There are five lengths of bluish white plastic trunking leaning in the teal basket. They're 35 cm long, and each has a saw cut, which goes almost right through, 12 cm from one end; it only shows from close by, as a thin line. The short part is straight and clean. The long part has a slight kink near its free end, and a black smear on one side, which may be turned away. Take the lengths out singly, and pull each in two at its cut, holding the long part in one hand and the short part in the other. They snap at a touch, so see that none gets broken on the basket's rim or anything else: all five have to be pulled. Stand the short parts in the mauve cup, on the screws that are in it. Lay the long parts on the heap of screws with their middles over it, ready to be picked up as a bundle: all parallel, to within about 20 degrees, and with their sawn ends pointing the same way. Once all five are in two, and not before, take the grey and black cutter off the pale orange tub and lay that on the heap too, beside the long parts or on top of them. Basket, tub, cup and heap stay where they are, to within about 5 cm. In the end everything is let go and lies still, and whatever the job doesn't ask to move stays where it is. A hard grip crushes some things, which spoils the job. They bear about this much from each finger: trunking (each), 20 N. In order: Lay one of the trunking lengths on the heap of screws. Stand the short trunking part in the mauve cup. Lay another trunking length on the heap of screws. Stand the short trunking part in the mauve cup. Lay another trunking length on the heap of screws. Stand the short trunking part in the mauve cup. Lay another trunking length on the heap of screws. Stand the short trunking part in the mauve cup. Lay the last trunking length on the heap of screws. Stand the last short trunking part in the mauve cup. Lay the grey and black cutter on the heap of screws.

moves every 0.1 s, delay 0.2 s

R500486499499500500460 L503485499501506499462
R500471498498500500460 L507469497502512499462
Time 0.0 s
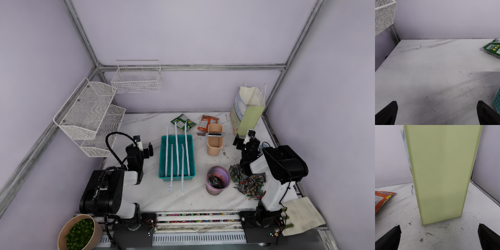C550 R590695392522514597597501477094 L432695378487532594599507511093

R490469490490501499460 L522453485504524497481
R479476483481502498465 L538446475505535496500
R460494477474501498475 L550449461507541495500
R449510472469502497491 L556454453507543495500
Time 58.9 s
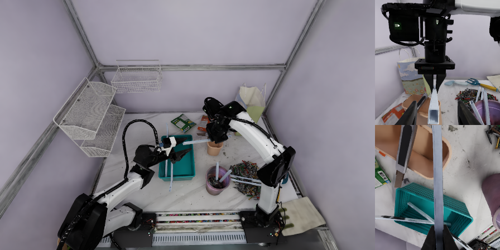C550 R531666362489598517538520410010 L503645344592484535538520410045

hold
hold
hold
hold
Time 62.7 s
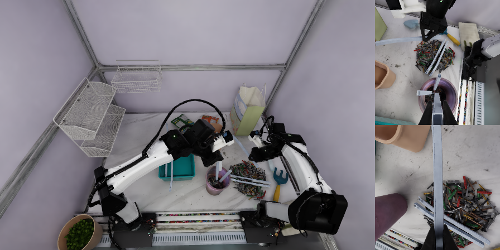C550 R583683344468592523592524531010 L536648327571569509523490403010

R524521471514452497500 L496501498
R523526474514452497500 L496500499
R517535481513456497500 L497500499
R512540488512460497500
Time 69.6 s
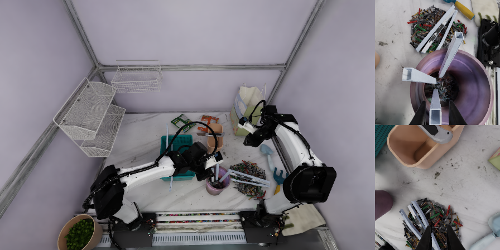C550 R576672363468591524575509566019 L531684326567574507522489403024

R442467460507517523500 L487465496500500499500
R442477473506520522500 L469455492503498498500
R442484486506523520500 L451452488505497497500
R442493499506523517500 L441451503514491492500
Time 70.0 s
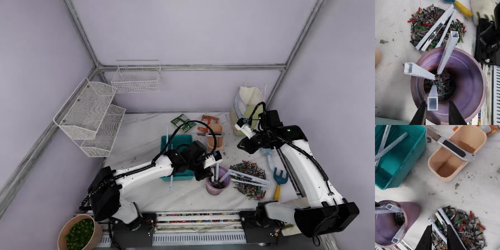C550 R559659348457582538578513561019 L529679325567574507523488403024

R442498506507523515500 L440455521521486488500
R437504513506522513500 L442462535525482486500
R431506517507521513500 L446462543527480484500
R427515521505519511500 L446459541529480483500
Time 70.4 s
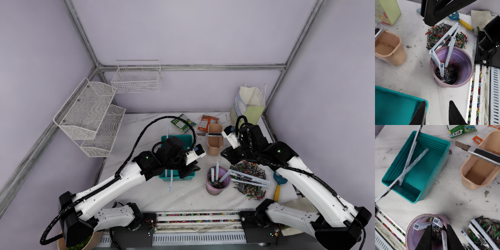C550 R538659338450574544581523554019 L510662327573564525533499405024

R426523522503516510500 L445455536530481482500
R428527523501514508500 L445453526530485482500
R428528523501513507500 L445452519529487482500
R428528521499512505500 L449455512527490484500
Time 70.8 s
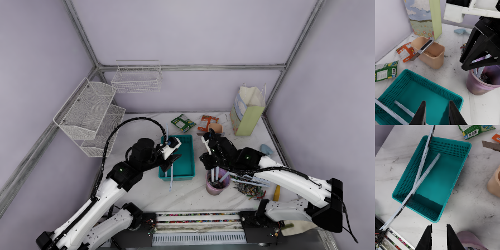C550 R514669338451573548585526546019 L489652339571542557557515419024

R427525521499512504500 L453459506525492486500
R439528518493516498500 L457461501523494488500
R452536514486520490500 L458464499521495489500
R479535506479521481500 L460461496522496489500
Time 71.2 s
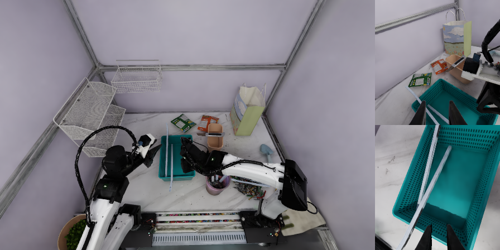C550 R493683340457577547589527538019 L468641344560515578575523438024

R504534497474520474500 L462459493523497490500
R515527496476516476500 L466462493521496492500
R514521498480513480500 L469465494519495494500
R507516504487508488500 L477476498512496496500
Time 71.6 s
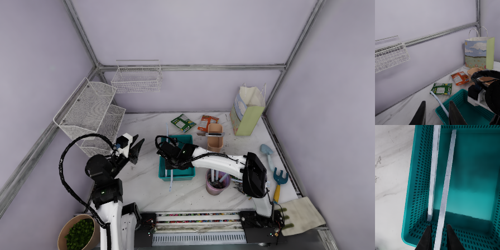C550 R479691343474589537596520518019 L450634345548494587586524454024

R500513512493506494500 L480489503505495496500
R502511511496504496500 L488495504502497497500
R502510509498503497500 L493498502
R504511506499502496500 L496499502
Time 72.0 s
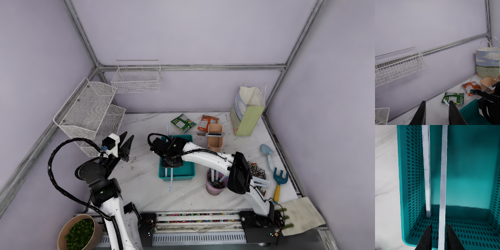C550 R478693343484595528599514509019 L442628345542483589589524462024

R504511506499502496500 L496500502
R503511507499502497500 L497500502
R502510507499502497500 L496501502
R502509506 L497500502
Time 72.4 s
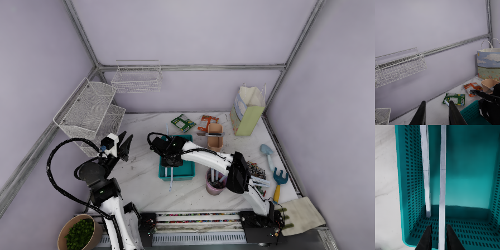C550 R478693343485595527599513508019 L441627345542482589590524463024

R502505505 L497500501
R502501503
hold
hold
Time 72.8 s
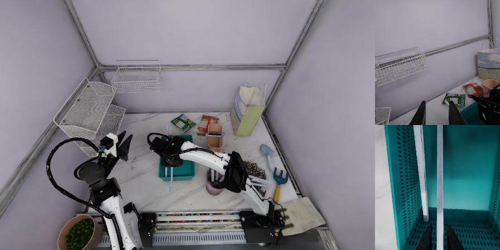C550 R479696345488596526599510507019 L440628346541482589590523463024

hold
hold
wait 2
R503503500499499496519
R506507500498499492519
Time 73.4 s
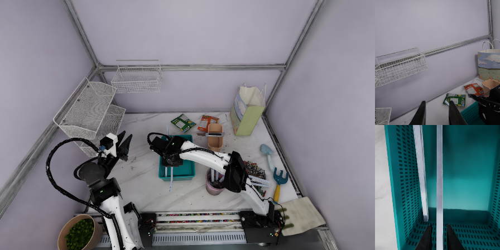C550 R479695345488596526599510507019 L440628345541482589590523463024

R502511503498499493510
R501517505499499494500
R499519506500499497500
R496517508501499499500
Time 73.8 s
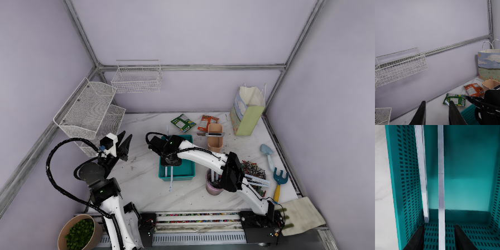C550 R478696346491596525599508506037 L440628345541482589590523463024

R495517507
R496520507
R498523505
R500525505
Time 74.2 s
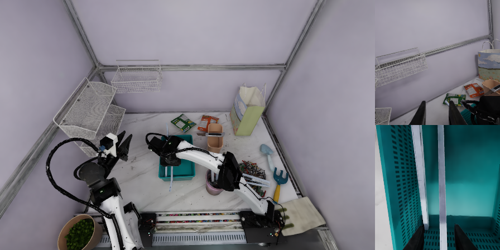C550 R477700348491596525600508506037 L440628345541482589590523463024

R502523503
R503520502500499497500
R502514501
R501510501
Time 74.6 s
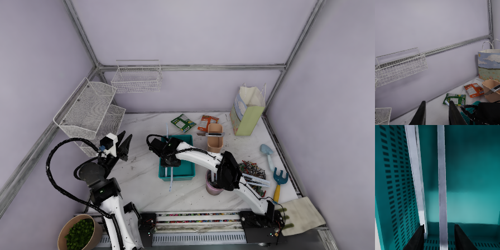C550 R477705349492596525600507506037 L440628345541482589590523463024

R502508501
R502508501
R502508500
R502508500
R502507500
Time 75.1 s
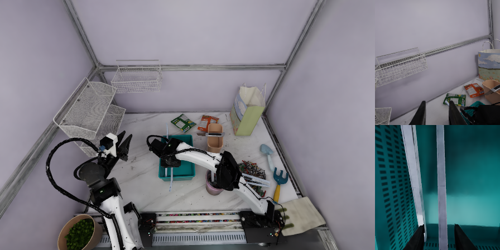C550 R477706349492596525600507506037 L440628345541482589590523464024

R502506500
R501503500
hold
hold
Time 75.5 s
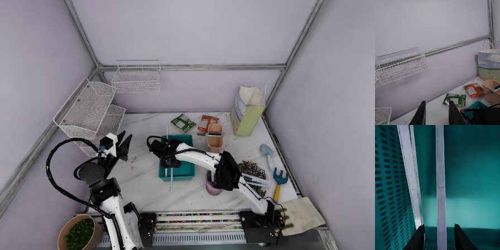C550 R477708349493596526600505507037 L440628345541482589590523464024

hold
R500500500500500500471 L500500500500500500522
R500500500500500500471 L500500500500500500522
R500500500500500500485 L501500500500500500511
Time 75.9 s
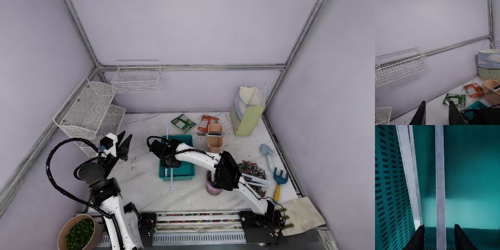C550 R477708349493596526600505507030 L440628346541482589590523464029

hold
hold
hold
R500499500
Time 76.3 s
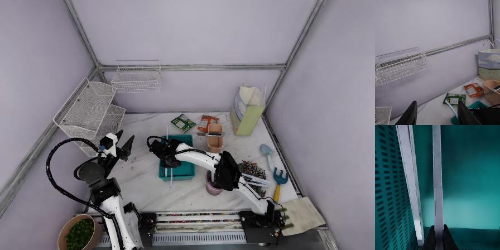C550 R477708349493596526600505507010 L440628346540482590590523464045

R500498500
R502483499500500502500
R503469498501500504500
R510453496503498504500
R516438493506497505500
R524420491511493506500
R529411489516489506500
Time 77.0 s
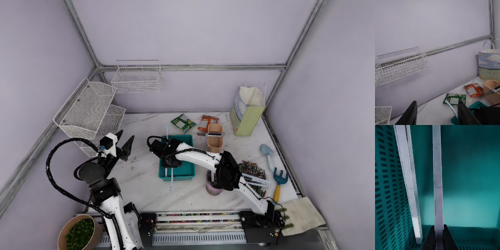C550 R479706348494597525600504508010 L440628346540482590591523464045

R531408489518486507500
R531409488518483508500
R524413497520473511500
R518415505523463513500
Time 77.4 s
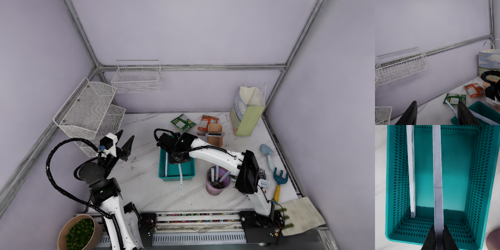C550 R489683346488593536598507517010 L440628346540482590590523464045

R511427517523457515500
R505436526522453517500
R506450524520452517500
R507458518520451516500
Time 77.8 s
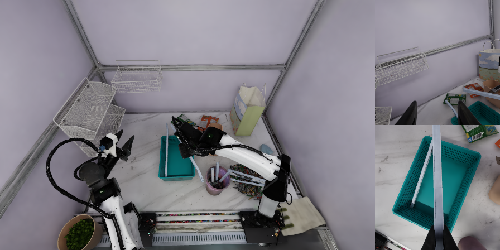C550 R499662349467583544587510548010 L440628346540482590590523464045

R515463507520450517500 L504498488498504499500
R520463500521450519500 L509496476497507498500
R527471492520449520500 L527495471498515499500
R530478486520448520500 L544496472499523500500
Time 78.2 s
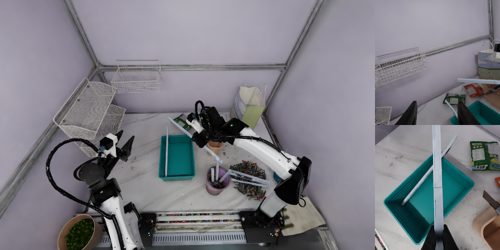C550 R509658360445575536563509577010 L440627344540482590590523464045

R528483482520449519500 L556501481500529500500
R526486479520451519500 L557504487500529500500
R517490476519452519500 L556504490500528500500
R512498476517454518500 L551503492501526500500
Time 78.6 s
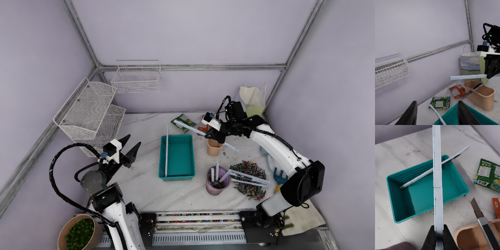C550 R524658363426564520528503596010 L452626336558481579581524446045

R503500478515456518500 L548505497501523500500
R499496479516459518500 L548506501501522500500
R495491482513466517500 L548506509505516500500
R495490484510472515500 L548506517509511499500
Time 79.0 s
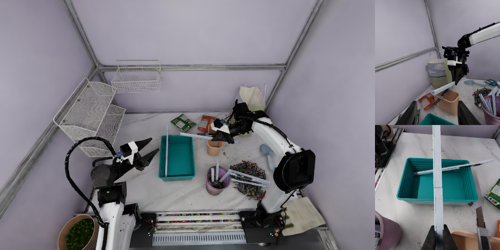C550 R531665362417556495488492599009 L472628332582482554557523421045

R495488491505482512500 L545509524510506498500
R494487497502489510500 L542513528509503497500
R495484497500495509500 L533513525507500497500
R495482495498498509500 L527511519505498498500
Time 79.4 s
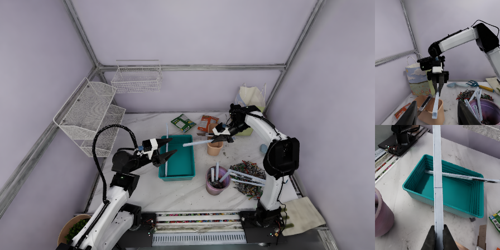C550 R531669362418552477463481591010 L490634336591482537540523411045

R495481493497500508500 L519505512505498498500
R495480494497500508500 L516500508506499498500
R495481494497501508500 L513502507504500499500
R494481494496501508500 L512502505502501499500
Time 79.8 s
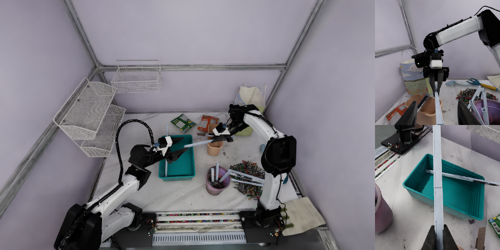C550 R531669362418552475460479589010 L500642343592484536539521410045

R495482495497501507500 L508497502503501499500
R496485496498501505500 L504493501504501498500
R497489498500500504500 L502491500504501498500
R499493498 L501490500504501498500
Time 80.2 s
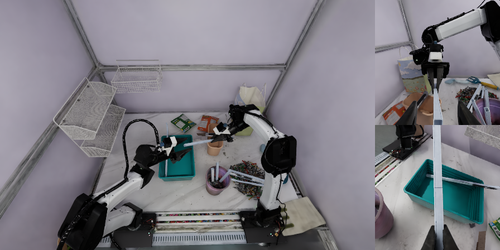C550 R530667361416548474461480590010 L503646345592486536538520410045

R500495499 L501491500504501498500
R500497499 L501491500504501498500
L501492500503501498500
L501493499
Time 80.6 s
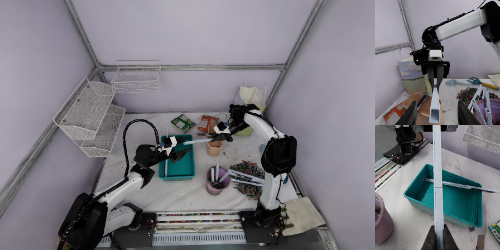C550 R529665361415545474462480590010 L503645345592485536539521410045

L501494499
L501497499
hold
L501502499
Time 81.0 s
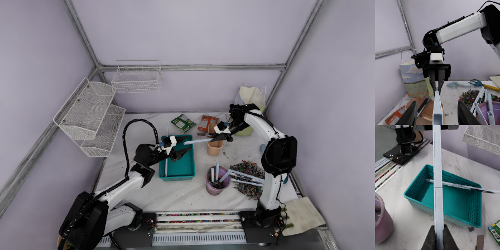C550 R529664360414545474462480590010 L503643345592482536539523411045

R500502501 L501502500
hold
hold
hold
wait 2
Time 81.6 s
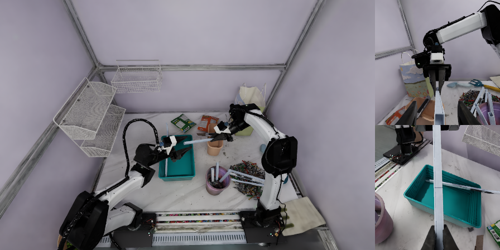C550 R529664360414545474462479590010 L503643345592482535539523411045

hold
L500501500500500501463
L500500500500500501463
L500500500500500501481
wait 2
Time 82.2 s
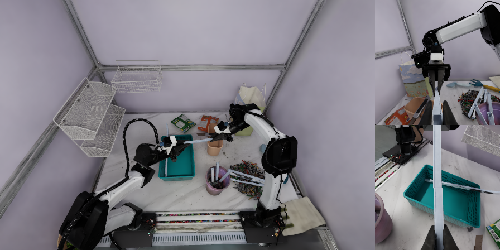C550 R529664361414545475462479590010 L503643345592482535539522410009

hold
hold
hold
hold
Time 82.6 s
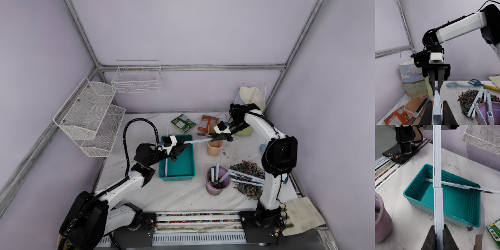C550 R529664361415545475462479590010 L503644345592483535538522410009

hold
hold
hold
R502502501 L497499498
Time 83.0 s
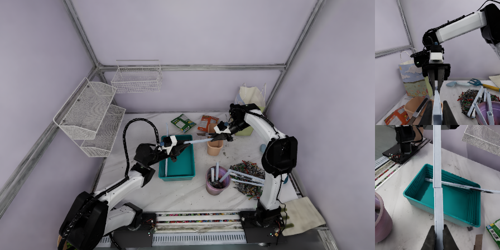C550 R529664361415545475462479590010 L503644345592483535538522410009

R504503502 L494497496
R508505503 L489495492499501500500
R513509506 L485493488498502500500
R514512509493506494500 L488495486492502500500
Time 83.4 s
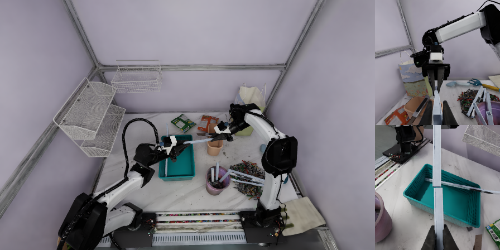C550 R529664361415545475462478590010 L503643344592483535538523410009

R512515510486511489500 L495502486485502501500
R515518508478520482500 L515523487475499510500
R519520509474528478500 L532539489468494520500
R528520504474533478500 L545544484468493530500
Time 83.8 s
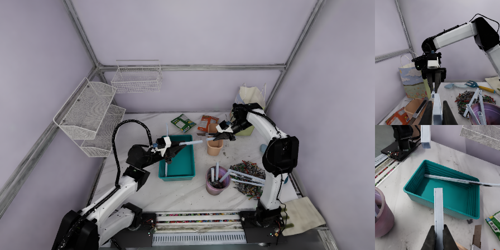C550 R533666363416549477466484593010 L499638339593484534537521409009

R533517498476535479500 L545548483472491538500
R537515494478535480500 L539547483477492544500
R538516493479535481500 L534547482481494547500
R539518491479535482500 L527542482484497547500
